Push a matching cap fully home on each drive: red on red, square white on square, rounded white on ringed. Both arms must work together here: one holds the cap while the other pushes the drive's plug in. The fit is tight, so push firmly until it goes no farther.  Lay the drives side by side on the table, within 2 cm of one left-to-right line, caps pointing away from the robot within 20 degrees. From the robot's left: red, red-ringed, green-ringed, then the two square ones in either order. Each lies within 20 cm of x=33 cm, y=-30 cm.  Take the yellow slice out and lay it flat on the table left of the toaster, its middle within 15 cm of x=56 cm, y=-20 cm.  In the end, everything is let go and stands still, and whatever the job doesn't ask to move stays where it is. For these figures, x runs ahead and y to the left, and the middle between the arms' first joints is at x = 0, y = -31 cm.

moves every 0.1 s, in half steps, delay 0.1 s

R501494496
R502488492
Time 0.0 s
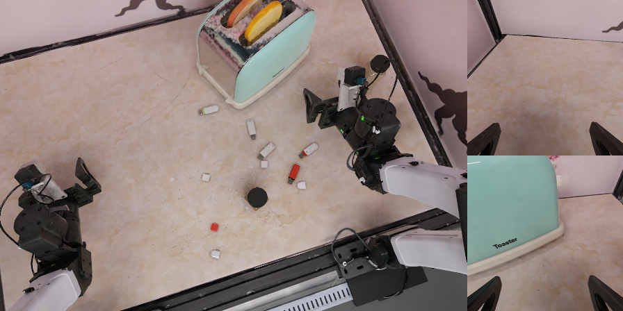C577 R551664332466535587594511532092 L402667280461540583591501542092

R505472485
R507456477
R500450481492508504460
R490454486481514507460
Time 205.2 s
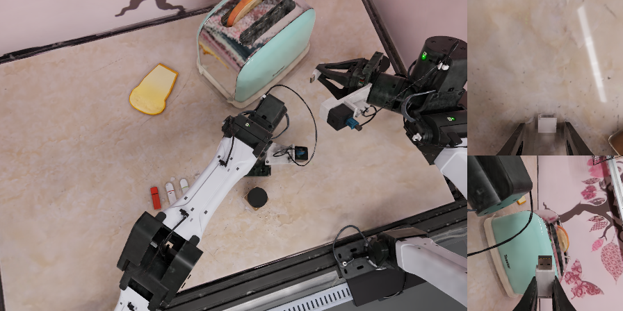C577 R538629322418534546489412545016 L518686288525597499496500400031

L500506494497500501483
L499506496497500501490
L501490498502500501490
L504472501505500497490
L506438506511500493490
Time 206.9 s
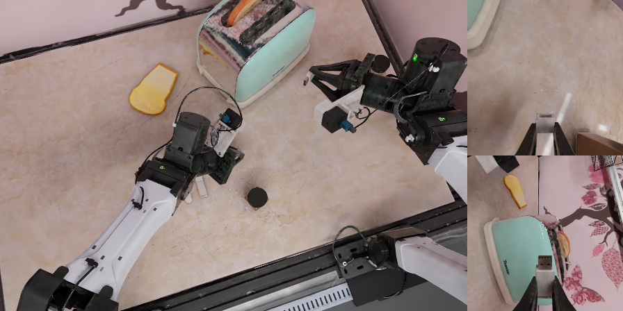C577 R533631320415532541487411543016 L502670291565569532570462440016

R364512453540440527490 L465366510475450387490
R364508440543436530490 L460362494472464389490
R366504433546436533490 L457358484471474390490
R375502423547436536490 L456356474472486397490
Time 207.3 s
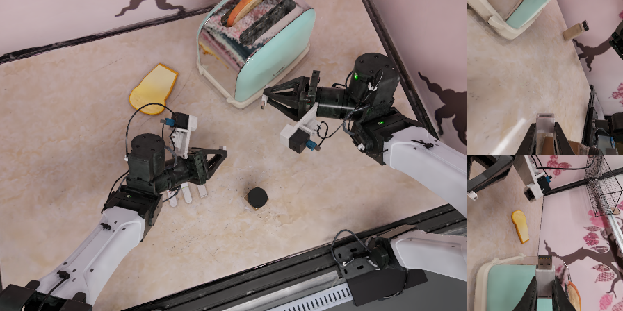C577 R511640312404521516484406529016 L493664289579542544555420476016

R381506419545438537490 L455360463472496403490
R397504426540448532490 L475372465477506419490
R410492438535460528490 L494384467483512434490
R434470464530476524490 L520406483497514457490
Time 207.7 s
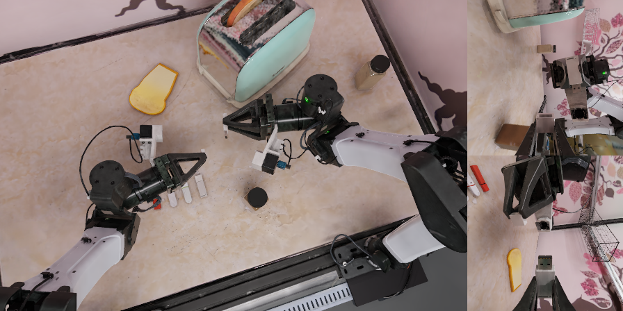C577 R492648300401509488489401513016 L484653285587515548516401502016

R451466483523488520490 L531432495503510476490
R472474495515494513490 L526454504508508488490
R484484503508498507490 L519466506508506494490
R490490505505500504490 L510470509509502497490
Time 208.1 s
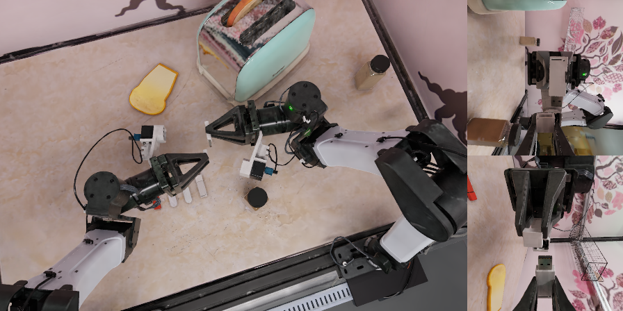C577 R485645296402503480496400503016 L486646283590505544502400506016

R492494504 L507470511511502497490
R494494505 L507470511513502498490
R492494504 L507470511515502498490
R494496505 L508474509513502500490
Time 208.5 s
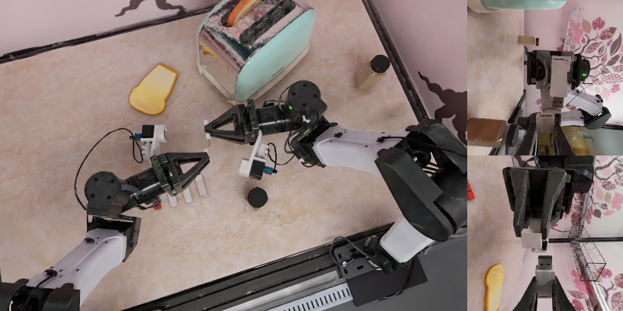C577 R485644296402503480497400503016 L486645283590504544501400506016

R495498503 L507484504508502500490
L504494501
hold
hold
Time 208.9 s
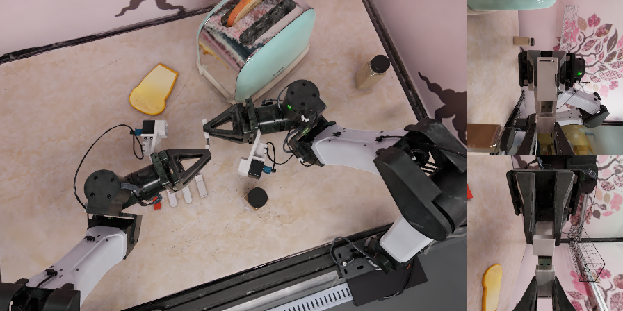C577 R484644296402502480497400502016 L487643284590502544501400502016

hold
R502500507500502500490
R503502511498504499490
R504502514
R505502512498506499490
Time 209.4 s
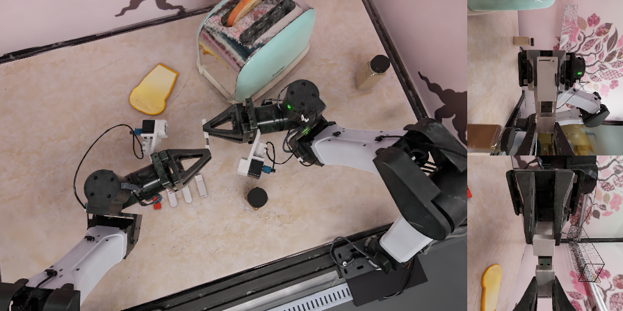C577 R484644296402502480498400502016 L487643284590502543501400501016

R499502504502504501490
R496502499504504499490
R497502495504500499490
R499502491504498499490
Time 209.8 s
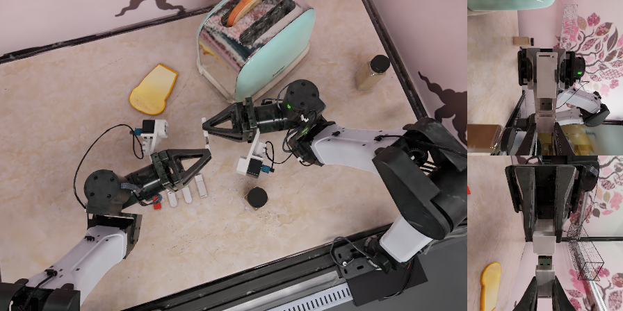C577 R484644297402502482498400501016 L487643284590502543501400501016

R500502492
R502502494
R502502492500496500490
R503502490
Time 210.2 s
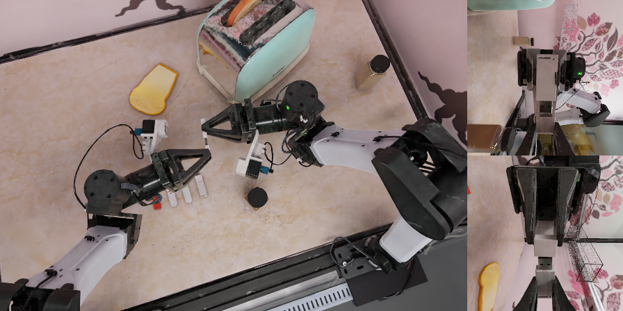C577 R483644297402502481498400499016 L487643284590502543501400501016

R502502488498494499490
R502502486498492499490
R503502484498492499490
R502502482498492499490
R502502486498492499490
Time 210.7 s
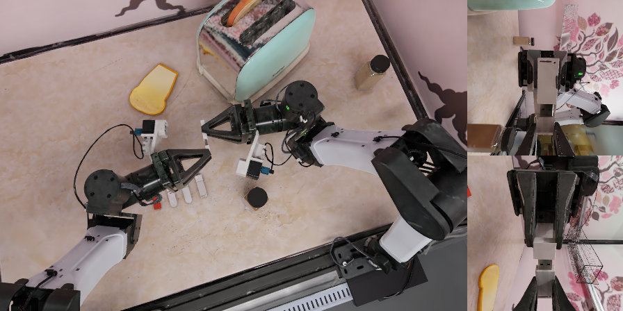C577 R483644296402502480498400499016 L487643284590502543501400502016

R502502488498494499490
R503502490
R503502490
R503502490
R503502490
R503502490
R502502492
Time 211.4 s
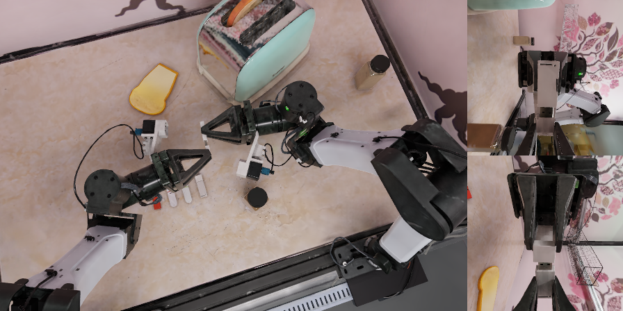C577 R483644295402502479498400499016 L487643284590502543501400502016

R502502492
R502502492
R502502494
R502502494
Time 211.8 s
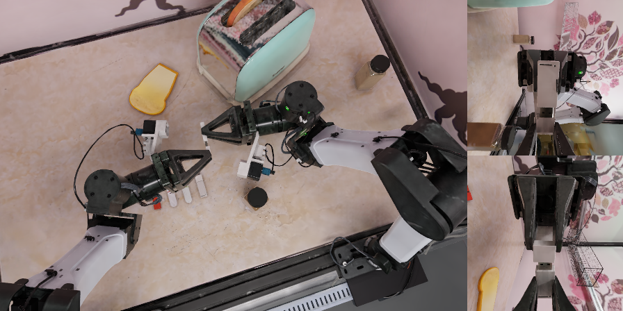C577 R483644295403502478498400499016 L488643284591502542501400501016

R501502496
R501502496
hold
hold
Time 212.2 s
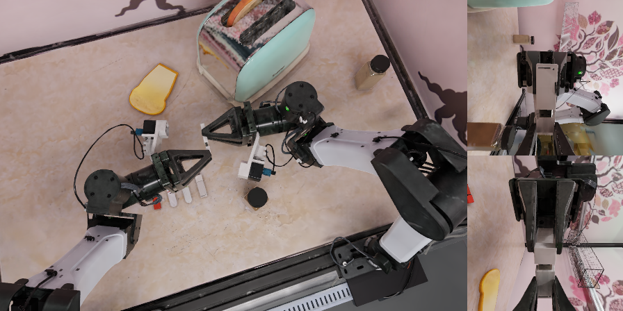C577 R483644294403502477498400500016 L488643283591502542501400501016

R498502479499492502490 L489498515503490497490
R496504459496484505490 L478494529504482495490
R497508417495468503490 L455488555506468494490
R497514377494450500490 L432488583506454495490
R499518351495438496490 L414484601508442494490
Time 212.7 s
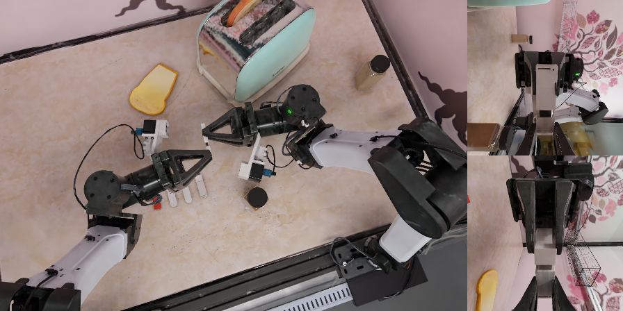C577 R484643294403499477501400501016 L488642283591501542500400501016

R502518327497426497490 L396478618510432495490
R508518308499416497490 L383474631510424495490
R513518290501406498490 L371470644508418494490
R516516276499400497490 L360464651513408493490
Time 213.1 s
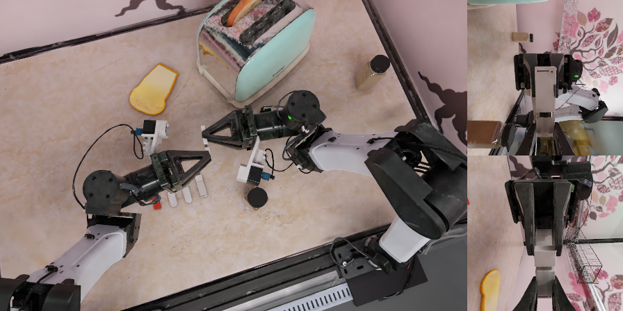C577 R483644293402499480501400503016 L487643283592501540500400501016

R520516263497394497490 L348460658515398492490
R525518252497384495490 L342460664515396492490
R533516242501374496490 L337458673515394492490
R531518241508374496490 L333460672513390492490
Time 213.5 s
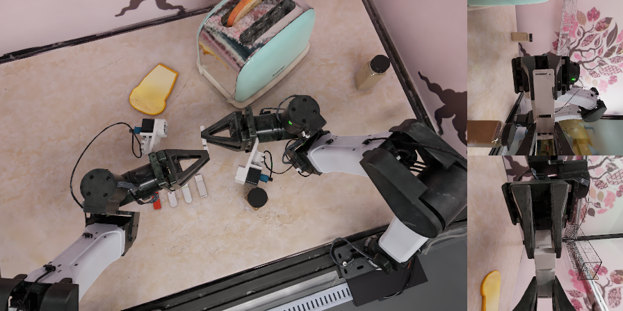C577 R483644293402496482503400507016 L487643283592501539500400501016

R532522238512376495490 L329462671511386493490
R535522236514374496490 L332462669509388492490
R537522235514370496490 L333462672509390492490
R529520262514384496490 L355466654509400492490
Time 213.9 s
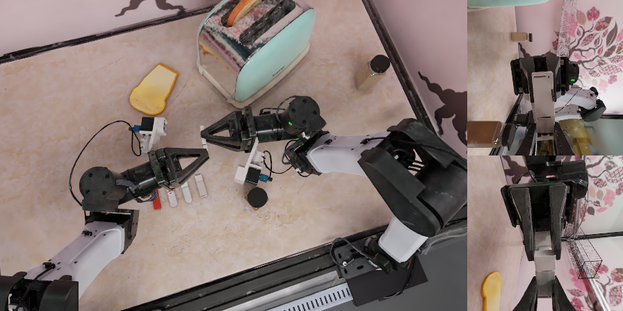C577 R483644293402496482503400508016 L486642284592500539500400500016

R522518289512398495490 L377470638509410492490
R513514345513422493490 L416480606508432494490
R506510399513446493490 L454488572506454495490
R506506435510460495490 L476492549505466497490
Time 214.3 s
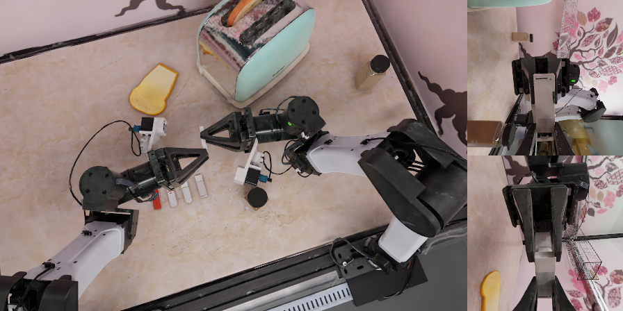C577 R483644293402496482503400506016 L486643284592501539500400501016

R506504468508474496490 L496496526503480497490
R506504475506478495490 L500498521503482497490
R503502482506484495490 L500498513503486497490
R500502481505486497490 L496498513503488497490
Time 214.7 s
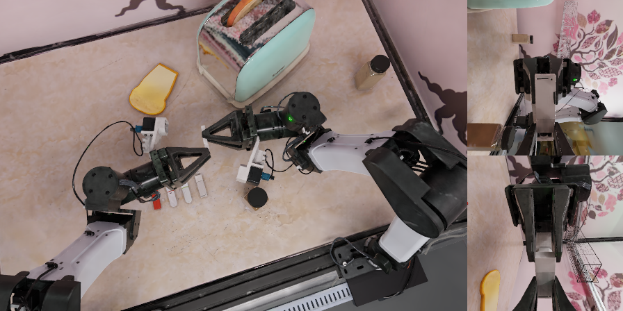C577 R483644293402498480501400504016 L487643285591501541500400502016

R498500480505486497490 L494496513505488497490
R498498480504488499490 L493494515505490497490
R498498480504488499490 L493494515505490497490
R498498480504488499490 L491494514505490497490
R498498480504488499490 L491494514505490497490
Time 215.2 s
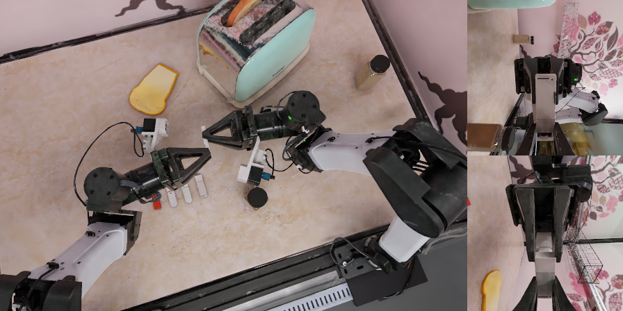C577 R484644293402499479501400503016 L487643285591501541500400502016

R498498480503488499490 L494494513505490497490
R500500481503488499490 L494496513503490499490
R500500481501490498490 L494496511503492499490
R500500481501490498490 L494496511503492499490
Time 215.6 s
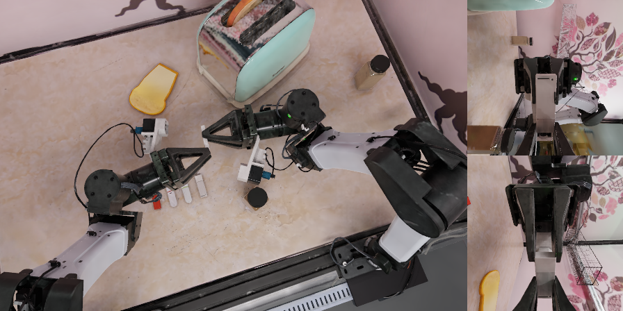C577 R483644293402499478501400502016 L487643285590500543499400501016

R500502479501490498490 L494498511502494501490
R500504479498490499490 L495498509
R498504479498490499490 L495498509
R498504479498490499490 L495500509
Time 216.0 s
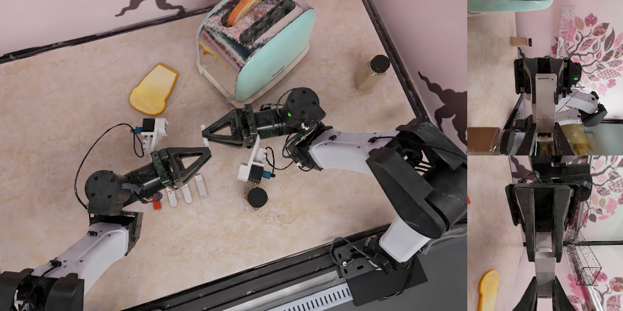C577 R483644293402499478501400501016 L487643285590499543499400500016

R498504479498490499490 L495500509
R500504479498490499490 L495500509
R500504479498490499490 L495500509
R498504479498490499490 L495500509
R498504479498490499490 L495500509
R500504479498492499490 L495500509
R499502489500496500490 L496500505500498500490
R500502500500500500490 L500500500
L500500500500500500519
L500500500500500500519
L500500500500500500514
R501498523497512501490 L506508487497510501500
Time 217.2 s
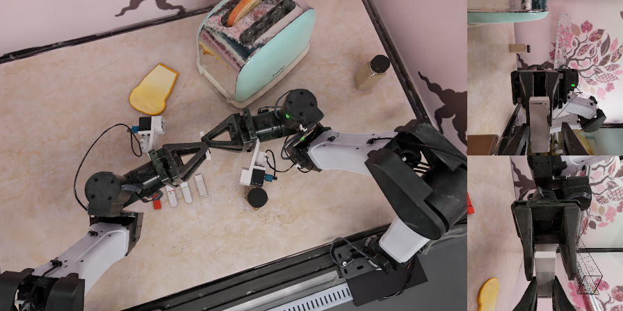C577 R483644290404500472500400500016 L486642287588498548498400498033

R501498523497512501490 L507510485497510503500
R502498521497512501490 L507512485497512503500
R502498521497512501490 L494512479495512503500
R501498517499510502490 L479512473495512503500
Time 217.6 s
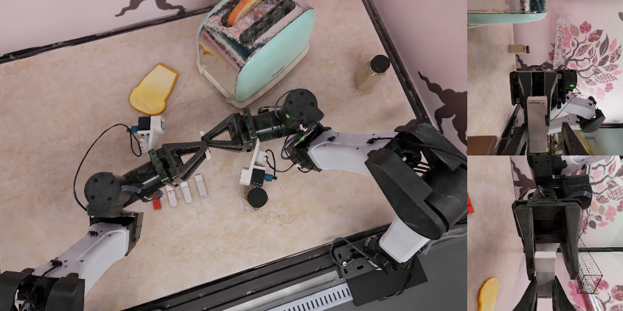C577 R483644290404500473500400500016 L486641287588497548498400498034

R505502516494508498490 L447510454495510503500
R514504517489508496490 L425510432495512503500
R505512516461512484490 L423488405497514501500
R496518513436514471490 L432460389502516501500
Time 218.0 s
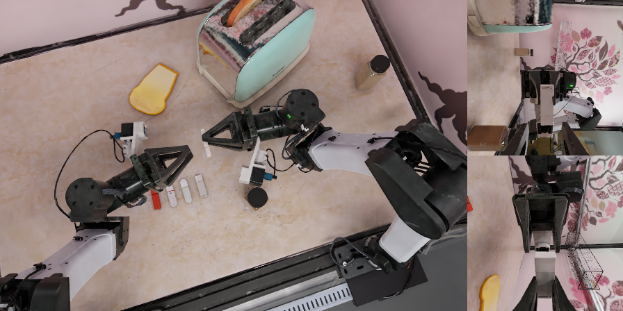C577 R484644292403500476499400504016 L475644284586499551498400501034

R485524508409520461490 L454452381504520501500
R480526504395524454490 L463458384502522501500
R475534499388530450490 L479482405496522501500
R473544498383532445490 L492498424489520501500
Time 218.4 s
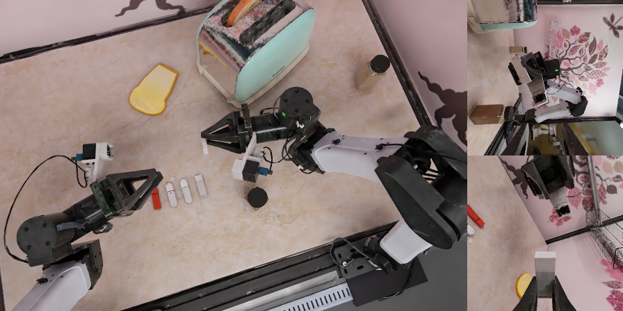C577 R482648293402509483485411544016 L464635271586496552498400495034

R475548500384540443490 L507506445489518501500
R477546499386544441490 L511508459491516501500
R483550493389550440490 L510514469488514498500
R487550489391554439490 L508516475488512498500
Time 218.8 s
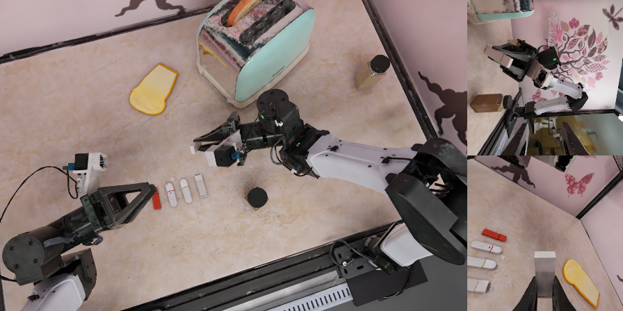C577 R478656291405529490477454586016 L463633266588497548499400494034

R494548486396560436490 L507516477488510498500
R500544481401564433490 L507516477490510499500
R510544476406570431490 L506514481490508499500
R517544472411572428490 L504508489494506500500
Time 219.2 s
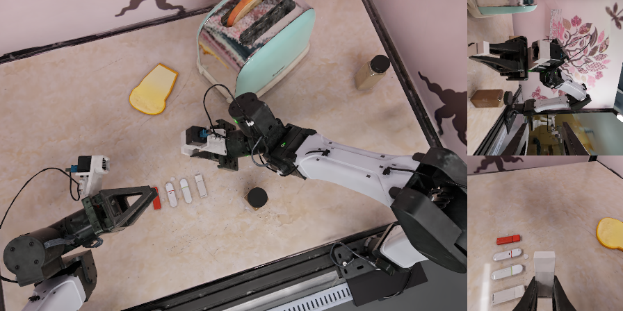C577 R475664288415553494497506600016 L463634264589497546499400497034

R529548467419578424490 L502502494
R537554463426582420490
R546560460437588415490
R553560458444592411490
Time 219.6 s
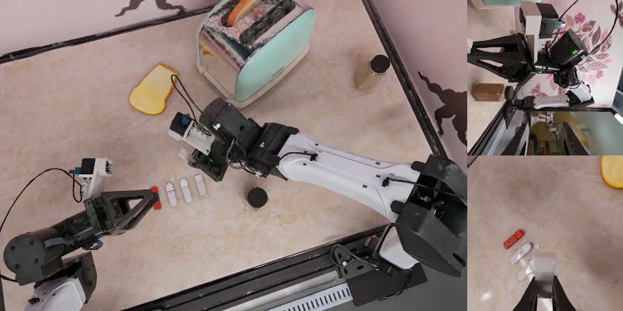C577 R475667284435576497538536585016 L464635263590499544498400501034

R561554460457594411490
R566548462469594411490
R571554468480580418490
R574558473488564425490
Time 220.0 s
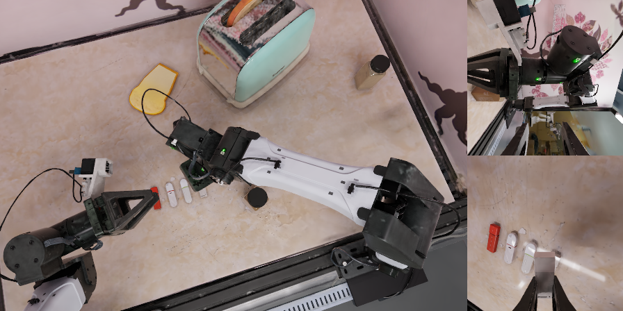C577 R478674277468595499581528552016 L464635263590499544498400500034

R569554482493542443490
R555544490496524459490
R537528495498512472490
R524520497498504480490
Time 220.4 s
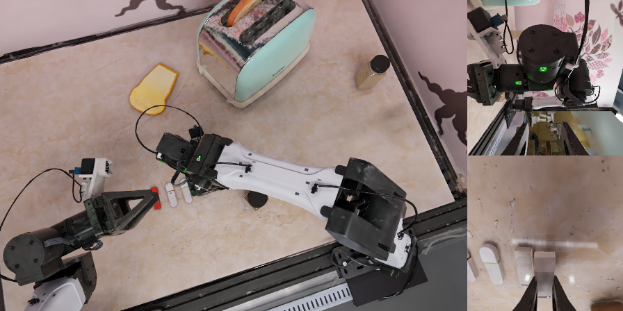C577 R485683275492600499594508532016 L464635263590499544499400500034

R516516497498500485490
R514514494498498487490
R514510496499498489490
R512508495499498491490
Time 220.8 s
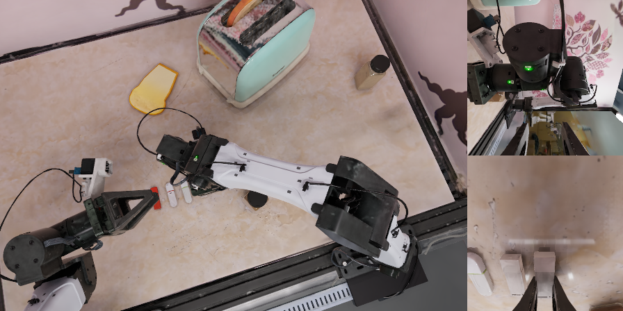C577 R486686275496600498595504530016 L464635263590499544499400500034

R509506497499498491490
R510506495499498491490
R509506497499496491490
R509504497500496492490
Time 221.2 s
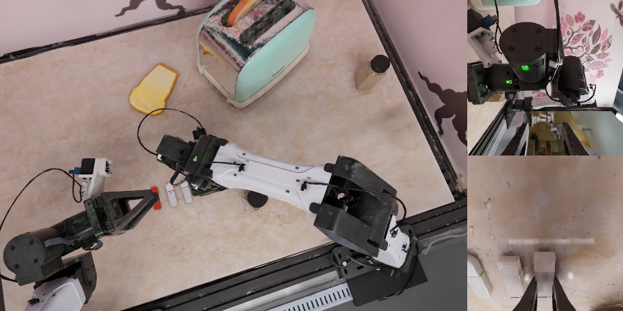C577 R486686275497600498596503529016 L464635263590499544499400500034

R509502497500496492490
R509502497500496494490
R508502496500496494490
R507500498
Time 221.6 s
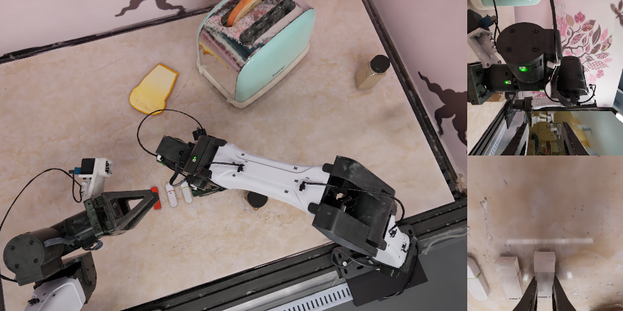C577 R487687274498600498596502530016 L464635263590499544499400500034

R505500497
R505500497
hold
hold
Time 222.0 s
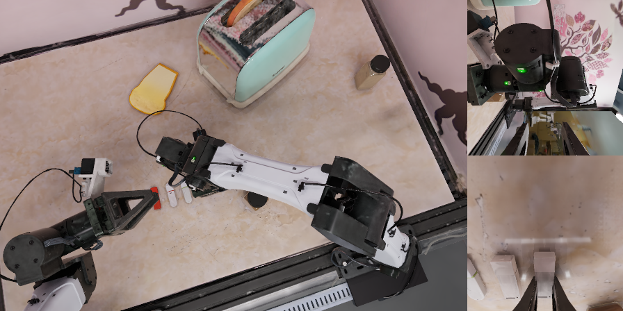C577 R487686274500600499595500530016 L464635263590499544499400500034

hold
R500500500498500499520
R500500500498500499520
R500500500498500499516
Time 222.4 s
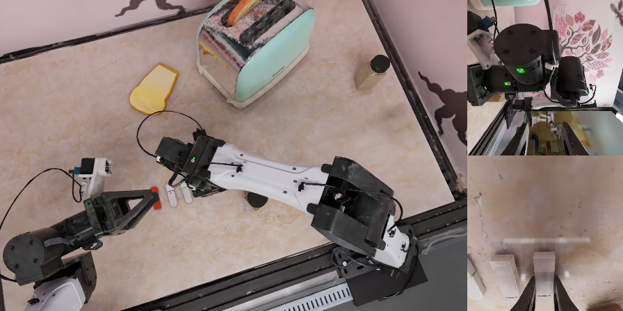C577 R488687274501600498595500531027 L464635263590499544499400500034

hold
R496498501
R496498501
R495492503501502504500
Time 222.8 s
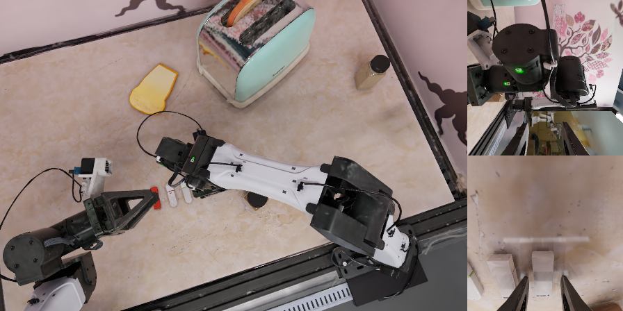C577 R488687274501600498595499531035 L464635263590499544499400500034

R493486502502502507500
R491470503503502509500
R486452504504502514500
R484408512509502526500
R479362519513504538500
R516350549517516539500
R558364577515528532500
